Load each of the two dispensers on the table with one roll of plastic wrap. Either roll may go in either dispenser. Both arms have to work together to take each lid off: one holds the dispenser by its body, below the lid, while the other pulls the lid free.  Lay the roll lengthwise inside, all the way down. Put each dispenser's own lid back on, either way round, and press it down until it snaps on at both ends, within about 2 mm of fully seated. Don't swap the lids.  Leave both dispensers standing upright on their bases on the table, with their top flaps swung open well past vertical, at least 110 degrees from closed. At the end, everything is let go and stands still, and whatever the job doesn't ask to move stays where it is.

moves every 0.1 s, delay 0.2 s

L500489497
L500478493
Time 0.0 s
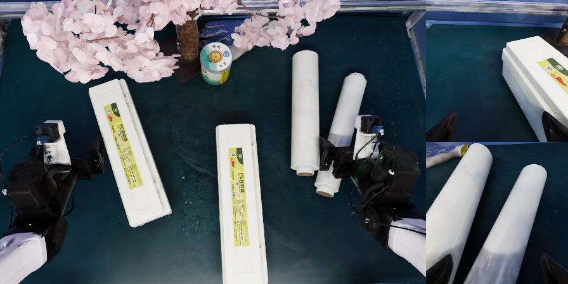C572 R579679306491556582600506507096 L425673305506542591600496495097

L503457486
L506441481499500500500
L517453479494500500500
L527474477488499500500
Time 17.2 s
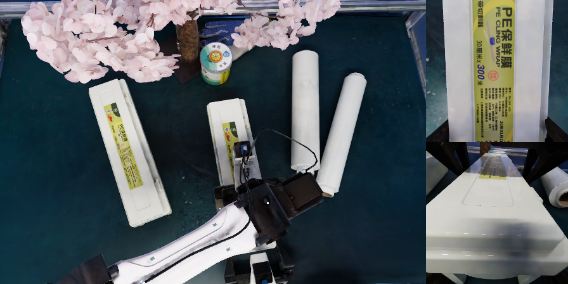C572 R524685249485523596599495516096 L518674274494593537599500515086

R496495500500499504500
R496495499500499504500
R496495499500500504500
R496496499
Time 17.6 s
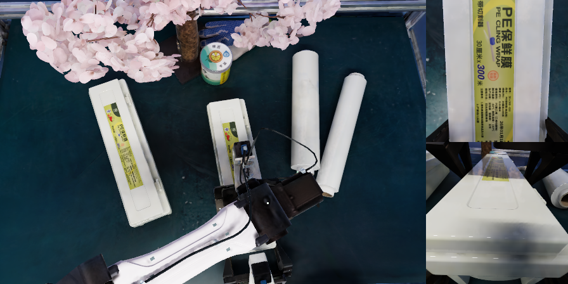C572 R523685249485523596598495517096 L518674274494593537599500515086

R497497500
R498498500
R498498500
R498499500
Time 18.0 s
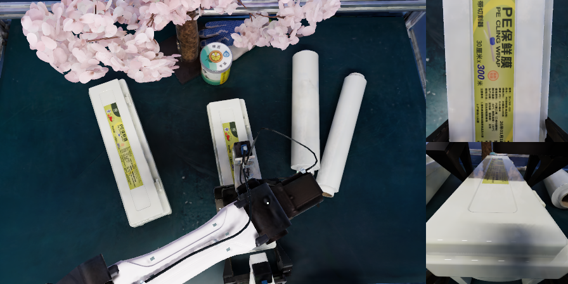C572 R523684249484523596599497517096 L518674274494593537599500515086

hold
hold
hold
hold
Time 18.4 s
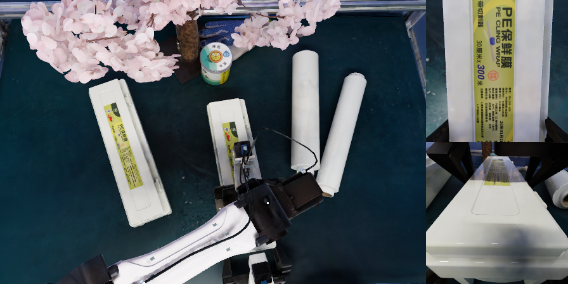C572 R522684249484523596599498517096 L518674274494593537599500515086

R500500500500500499460 L500499500
R500500500500500499460
R499500499500499500460 L501496500498498499490
R499500500500499500460 L501493501496498498490
R499500500500500500460 L501490501495498498490
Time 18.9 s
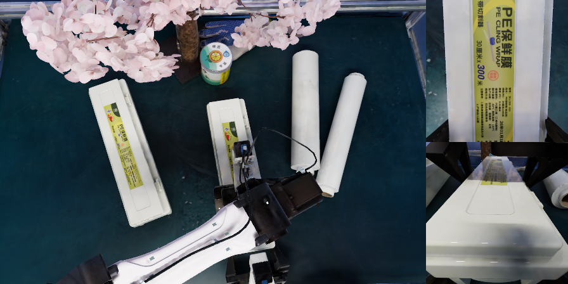C572 R522684249484523596599498516083 L518674274494593537599501514086

L502486501493498498490
L503483502493499498490
L503481502493498497490
R502501500 L503477502494498496490
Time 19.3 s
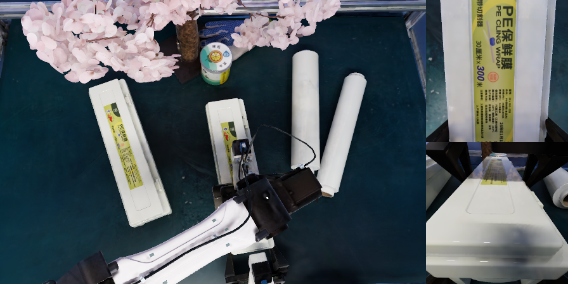C572 R522684249484523596599500516083 L517674274493594533599502515086

R502501500 L503475503495498496490
R502502500 L503472504497498496490
R501504499 L502470505499498496490
R501505499498499498490 L501470506500498496490
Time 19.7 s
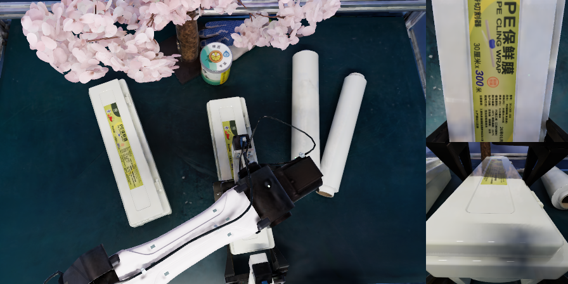C572 R522683249485521597599500516083 L517672274493596526599503514086

R501506499497498498490 L501470507502498497490
R501508499497498498490 L501469508504497497490
R501509498496498498490 L500468509505497497490
R502510498496498497490 L500467511507497496490
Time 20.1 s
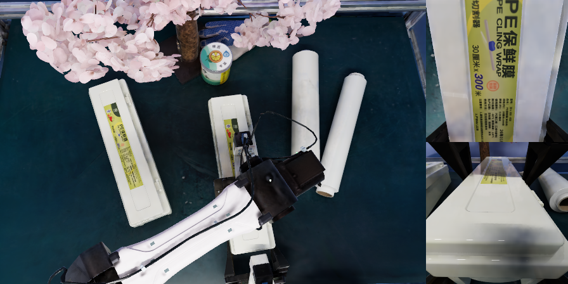C572 R522682249485518597599501515083 L518670274493597523599504514086

R502511498495498497490 L500468511507497496490
R501511498495498497490 L500471511507497497490
R501510498496498498490 L499472511508497497490
R501508499496498498490 L499473511508497497490
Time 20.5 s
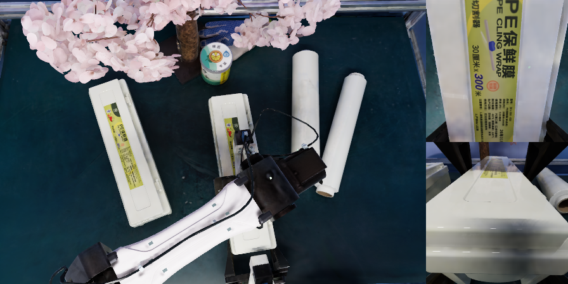C572 R522681249486518597599500515083 L518668274494597522599503514086

R500507499497498499490 L499475512508498498490
R499505499 L499475512509498498490
R499502500 L499476512509499498490
R499498500 L500484506505500498490
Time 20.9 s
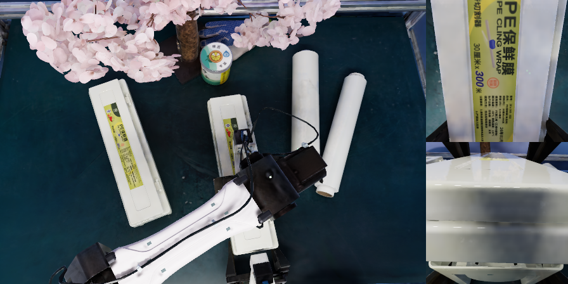C572 R523684249485522596599498516084 L518666275494597522599502515086

R499498500 L501492498
R499498500 L503499495
L503503494
R499498500 L503503495
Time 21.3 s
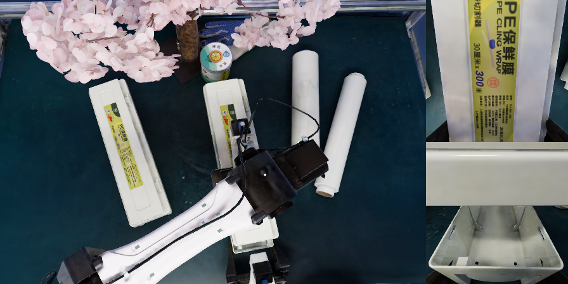C572 R523684249484523596599498517084 L517661278495595530599500517086

R499498500 L502503495
R499498500 L502503495
R499498500 L502503496
R499498500 L501503497
R499498500 L500503498
R499498500 L500503498
